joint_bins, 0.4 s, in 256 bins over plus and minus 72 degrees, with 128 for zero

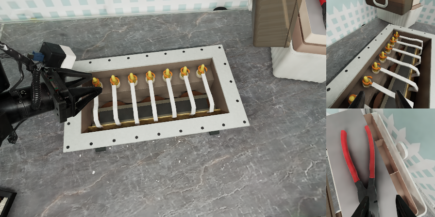R joints -13 110 104 -44 15 16, 490 -458 227, 54 -39 -75, -57 -82 2, 38. L joints -4 85 43 7 50 28, 360 156 164, 48 -78 -39, -85 -53 1, 41. Camera 102 23 565, 42 -5 -91, -9 -100 1

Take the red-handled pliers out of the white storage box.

128 138 142 125 127 128 103 128 128 128 128 128 128 116
